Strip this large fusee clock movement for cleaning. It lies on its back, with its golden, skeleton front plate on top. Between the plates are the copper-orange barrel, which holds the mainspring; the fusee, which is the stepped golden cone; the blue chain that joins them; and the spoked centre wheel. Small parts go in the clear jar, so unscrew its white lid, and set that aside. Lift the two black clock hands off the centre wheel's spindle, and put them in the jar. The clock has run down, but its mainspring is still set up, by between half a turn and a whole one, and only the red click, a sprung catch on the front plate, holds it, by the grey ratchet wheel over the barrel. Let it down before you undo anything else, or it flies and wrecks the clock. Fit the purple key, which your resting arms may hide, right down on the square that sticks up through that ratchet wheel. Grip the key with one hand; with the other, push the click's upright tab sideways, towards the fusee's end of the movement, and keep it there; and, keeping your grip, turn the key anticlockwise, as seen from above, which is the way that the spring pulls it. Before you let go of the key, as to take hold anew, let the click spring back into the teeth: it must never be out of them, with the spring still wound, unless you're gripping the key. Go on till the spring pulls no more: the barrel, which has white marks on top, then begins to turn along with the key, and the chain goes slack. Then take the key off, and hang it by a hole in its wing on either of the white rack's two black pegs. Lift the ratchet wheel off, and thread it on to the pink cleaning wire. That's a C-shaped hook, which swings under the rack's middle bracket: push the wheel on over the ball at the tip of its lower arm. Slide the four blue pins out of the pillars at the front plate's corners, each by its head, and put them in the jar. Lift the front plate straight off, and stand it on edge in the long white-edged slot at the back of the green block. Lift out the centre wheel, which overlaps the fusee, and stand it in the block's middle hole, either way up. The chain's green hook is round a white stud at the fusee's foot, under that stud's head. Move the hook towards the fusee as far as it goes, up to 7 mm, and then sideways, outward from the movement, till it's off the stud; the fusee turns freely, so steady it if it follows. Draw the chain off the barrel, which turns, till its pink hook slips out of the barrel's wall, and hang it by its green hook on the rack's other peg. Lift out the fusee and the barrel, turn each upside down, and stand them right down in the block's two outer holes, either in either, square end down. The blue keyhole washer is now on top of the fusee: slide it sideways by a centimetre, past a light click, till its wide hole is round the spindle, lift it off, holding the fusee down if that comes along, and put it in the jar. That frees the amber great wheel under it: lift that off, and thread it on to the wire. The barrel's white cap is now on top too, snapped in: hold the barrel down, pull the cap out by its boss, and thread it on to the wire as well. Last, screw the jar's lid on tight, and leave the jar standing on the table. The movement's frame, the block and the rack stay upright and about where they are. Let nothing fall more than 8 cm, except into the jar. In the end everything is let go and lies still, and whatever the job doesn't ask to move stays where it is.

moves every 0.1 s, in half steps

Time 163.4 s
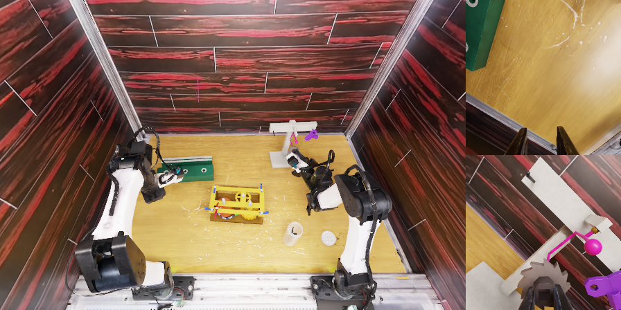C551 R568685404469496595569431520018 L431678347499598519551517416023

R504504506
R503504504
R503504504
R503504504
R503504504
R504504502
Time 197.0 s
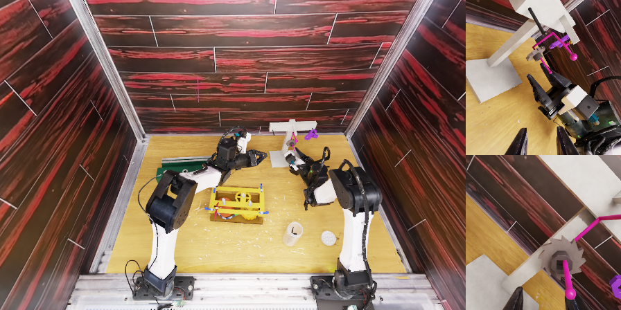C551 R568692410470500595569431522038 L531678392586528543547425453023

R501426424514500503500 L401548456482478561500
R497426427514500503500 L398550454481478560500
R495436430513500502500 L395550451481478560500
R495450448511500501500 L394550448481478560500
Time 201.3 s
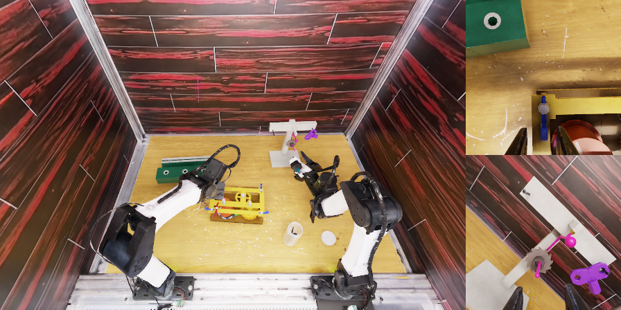C551 R568681396470494595570431517038 L479697362503588547600501491023

L504512506505494496500
L504510506505496496500
L505506507505496496500
L506502510505498496500
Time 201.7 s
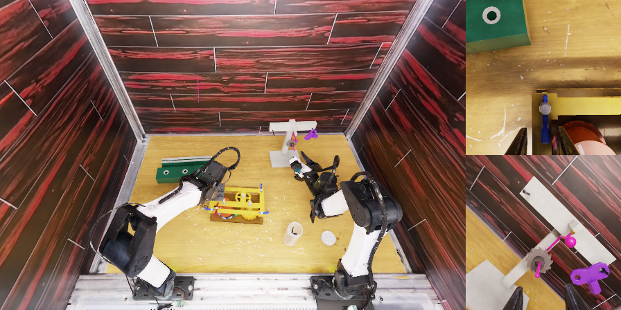C551 R568681396470494595570431517038 L479699362503588547600501492023

L506500510
L504500509
L504500506
L504500506
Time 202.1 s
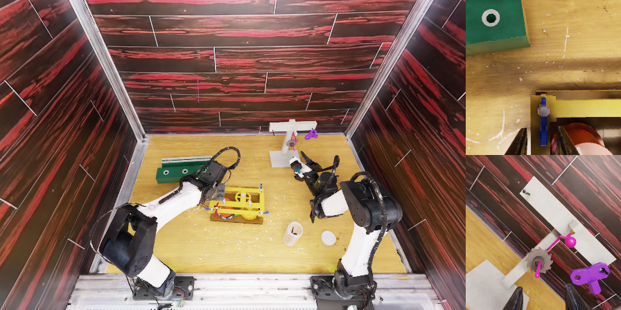C551 R568681396470494595570431517038 L479699363503587548600500492023

L504500506
L502500505
hold
hold
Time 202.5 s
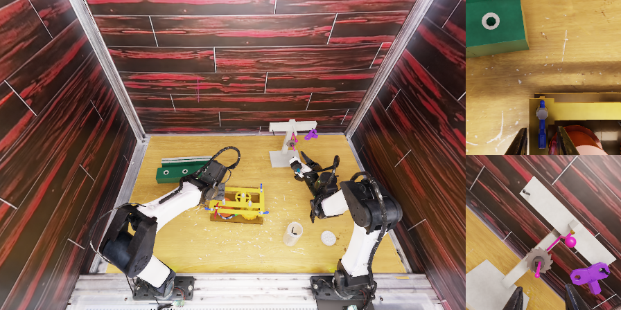C551 R568681396470494595570431517038 L480699363504587549600499493023

hold
hold
L500502500497500501476
L500502500497500501476
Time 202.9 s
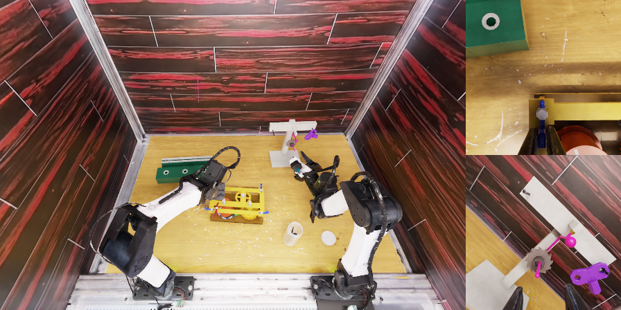C551 R568681396470494595570431517038 L480699363504587549600499493006

L500502500497500501493
hold
hold
hold
L500502496
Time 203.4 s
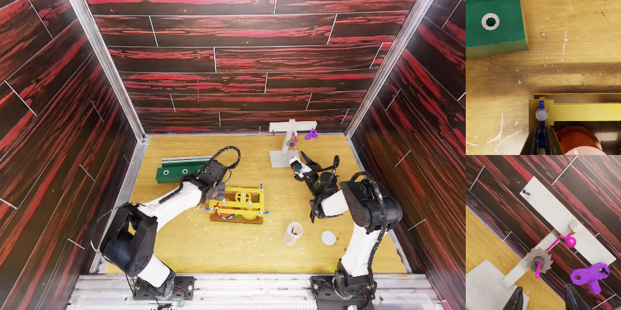C551 R568681396470494595570431517038 L480699363504587549600500493005

L499502493
L500502487
L498502481
L498502474
L496502469
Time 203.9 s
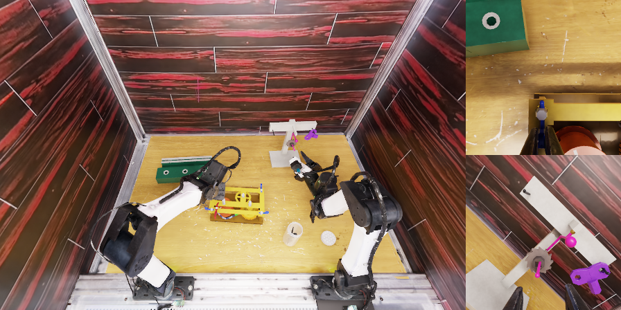C551 R568681396470494595570431517038 L480699363504587549600499494005

L496502464
L496502464
L496502464
L495502470
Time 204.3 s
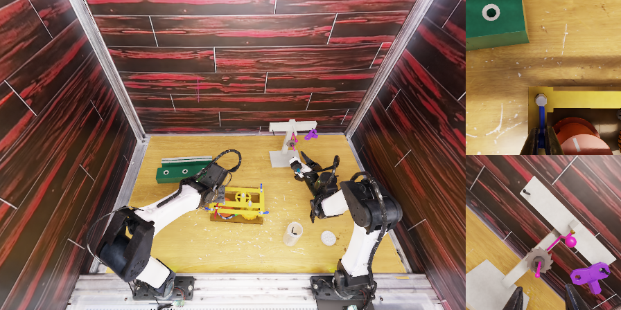C551 R568681396470494595570431517038 L480699360504587549600499494005

L496502473
L496502478
L495502479
L494502481
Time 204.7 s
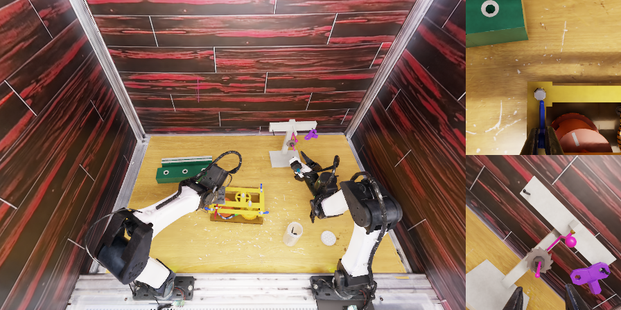C551 R568681396470494595570431517038 L480699359504587549600499493005

L494502481
L493502483
L493502483
L496502487
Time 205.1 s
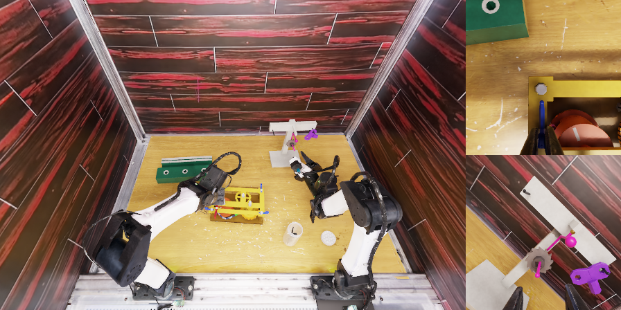C551 R568681396470494595570431517038 L479699357504587549600499493005

L497502492
L497502496
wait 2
L499498497
L498496495
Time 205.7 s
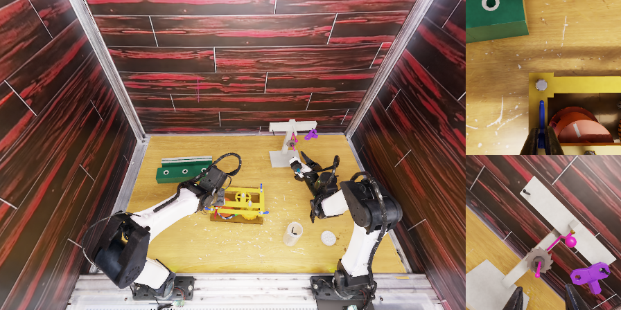C551 R568681396470494595570431517038 L479699357504587548600499493005

L498484490
L497474487
L501452480500500496496
L507430477498500490496
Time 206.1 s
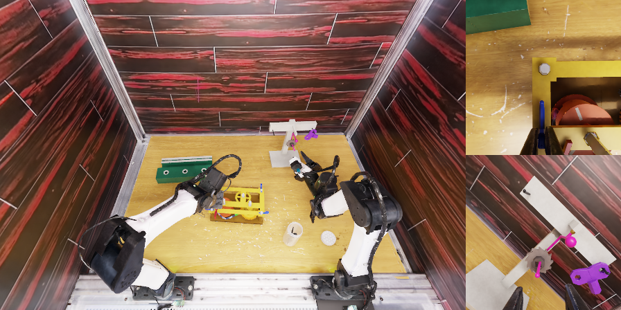C551 R568681396470494595570431517038 L478697352503589546600501492005

L520408465492502480496
L534396455485504472496
L549404435474504467496
L561418421464506466496
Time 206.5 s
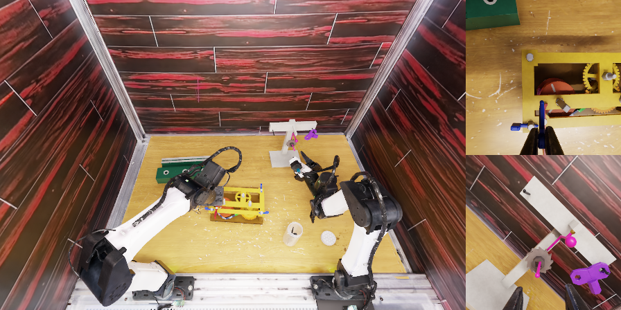C551 R568681396470494595570431517038 L483682346514590540599489491005

L571440419458506467496
L575454424457504469496
L567472440461502475496
L574484448462500478496
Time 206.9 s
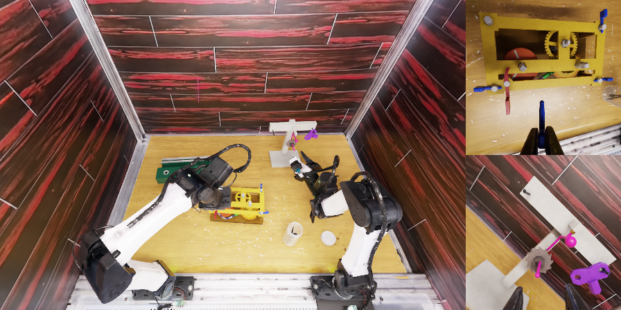C551 R568681396470494595570431517038 L492675335526594524597475492005

L582486454464500479496
L586484459466500478496
L592484464466500478496
L595488468466498478496
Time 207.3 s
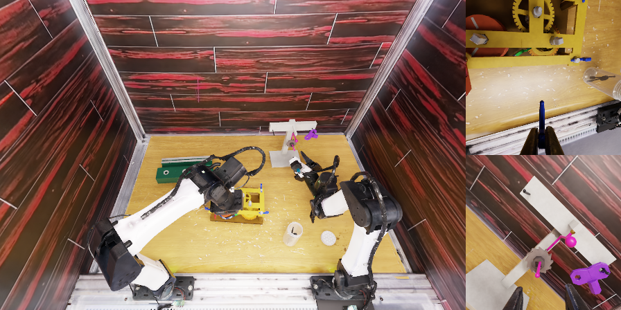C551 R568681396470494595570431517038 L504675329532594508595468496005

L599492470465498480496
L602496471466498483496
L605498475468498484496
L606498478468498484496
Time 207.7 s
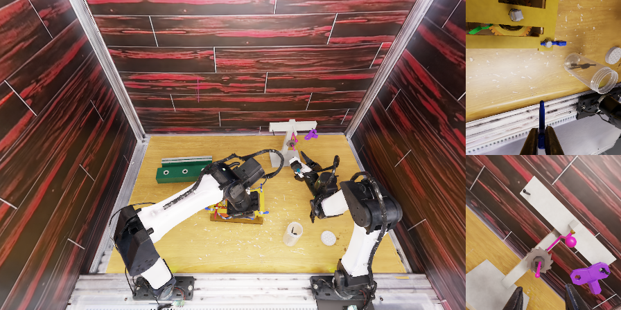C551 R568681396470494595570431517038 L517676324536593493593464502005

L605500480468498484496
L607502485468498484496
L608502486469498486496
L610504487471498487496
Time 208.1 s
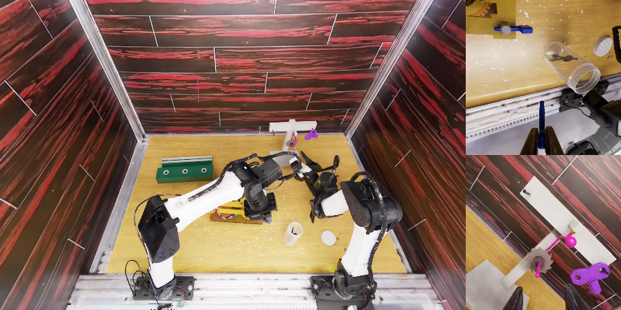C551 R568681396470494595570431517038 L532679322539590480592461508005

L603504488472500488496
L587504488473500491496
L565502491478500491496
L554500492480500492496
